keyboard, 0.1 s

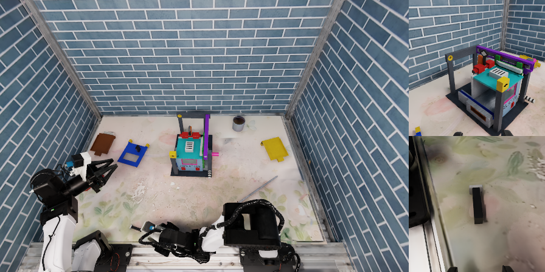R -211 834 182, -80 52 30, 35 0 94, 35. L -344 612 365, 73 4 68, 68 -1 -73, 31. Camera 875, -1 78 63, 100 2 0

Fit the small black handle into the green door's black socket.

-
